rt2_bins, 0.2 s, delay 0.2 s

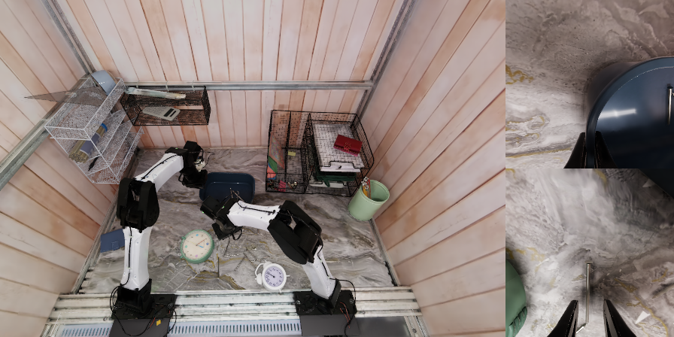R 257 39 22, 19 11 -98, 50 -87 0, 24. L 458 160 55, 11 -19 -98, -7 -98 19, 6. Camera -119 -63 882, 63 -1 -77, -2 -100 -1

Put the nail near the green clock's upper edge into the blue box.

0 127 128 127 128 127 128 184 128 128 128 128 128 128 255
